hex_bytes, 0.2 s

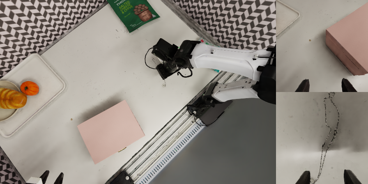R 135 705 235, -9 99 8, 85 3 53, 43. L -280 556 -182, 11 62 78, 99 0 -13, 43. Camera 752, 1 98 19, 100 -1 0

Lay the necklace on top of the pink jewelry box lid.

82D7CF89C7B973C8F6887800800800800800800824
